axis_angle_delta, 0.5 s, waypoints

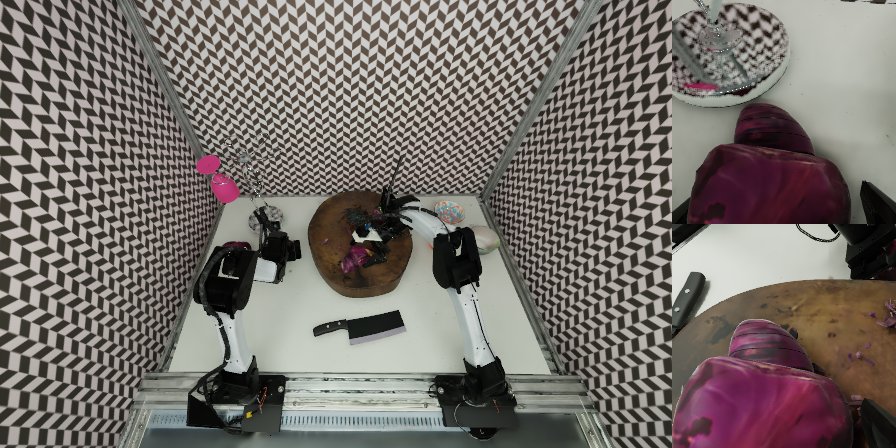R 386 -12 96, -33 75 -58, 91 40 1, 94. L 466 271 27, 80 11 -59, 14 -99 0, 93. Camera -112 46 882, 62 2 -78, 1 -100 -2

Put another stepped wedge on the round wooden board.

right position: -0.3 -0.2 0.1; rotation: -0.49 0.86 -0.16 1.1
left position: -0.2 0.0 -0.5; rotation: 0.53 0.78 -0.34 0.8; gripper: 9.4
